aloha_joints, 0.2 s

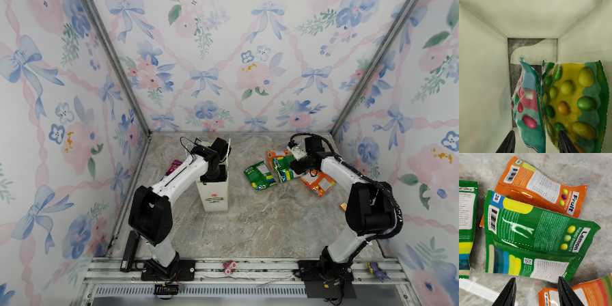R joints 5 101 73 -32 -5 -24, 435 -255 100, 49 13 -86, 46 -88 13, 43. L joints -30 99 86 -63 -5 -32, 329 134 142, 24 -5 -97, 4 -100 6, 44. Camera -116 78 887, 62 -1 -78, 0 -100 1
[-0.520, 1.726, 1.500, -1.106, -0.084, -0.564, 0.48, 0.085, 1.763, 1.275, -0.550, -0.083, -0.412, 0.46]

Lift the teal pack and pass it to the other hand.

[-0.513, 1.737, 1.526, -1.137, -0.090, -0.564, 0.48, 0.085, 1.763, 1.275, -0.550, -0.083, -0.412, 0.47]
